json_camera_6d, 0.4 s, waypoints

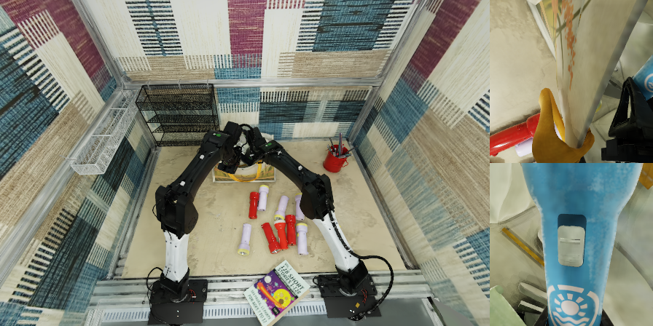R -5 -40 994, -38 3 92, 53 -81 25, 32. L -44 14 871, 16 34 93, 37 -89 26, 4. Camera 880, -2 -63 -78
{"right": {"position": [-0.005, -0.040, 0.994], "rotation": [-0.757, -0.584, -0.293, 0.529, -0.811, 0.251], "gripper": 0.032}, "left": {"position": [-0.044, 0.014, 0.871], "rotation": [-0.916, -0.300, 0.267, 0.369, -0.892, 0.261], "gripper": 0.004}}

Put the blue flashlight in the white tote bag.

{"right": {"position": [-0.004, -0.040, 0.994], "rotation": [-0.758, -0.583, -0.291, 0.530, -0.812, 0.244], "gripper": 0.060}, "left": {"position": [-0.044, 0.014, 0.871], "rotation": [-0.918, -0.297, 0.263, 0.364, -0.896, 0.256], "gripper": 0.000}}
